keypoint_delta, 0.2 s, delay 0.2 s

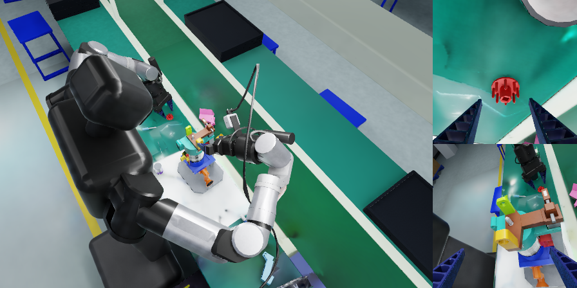R -21 847 551, -68 49 54, 73 41 55, 102. L -260 1197 954, 22 97 -13, 51 0 86, 59. Camera 1228, 0 84 53, 100 0 0

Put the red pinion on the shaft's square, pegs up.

R500500500497498498504502503 L503511498502501505497501497
